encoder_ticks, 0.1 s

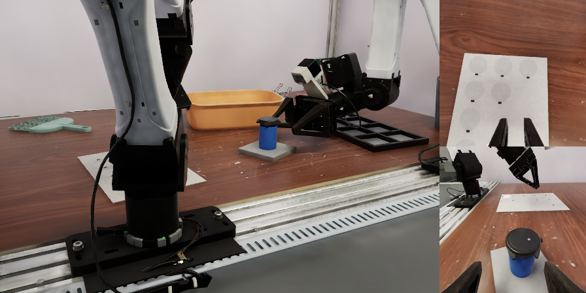R joints 26 115 23 68 -69 -18, 211 -29 54, -11 98 -17, 99 10 -4, 66. L joints -27 59 28 -25 -22 -30, 251 242 72, 62 9 -78, 16 -99 1, 17. Camera -429 419 266, 86 -41 -32, -43 -90 0
2341,3351,2315,2822,1263,1838,66,1743,2724,2368,1765,1800,1710,17

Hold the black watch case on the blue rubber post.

2366,3362,2335,2864,1304,1876,66,1810,2690,2288,1923,1838,1818,17
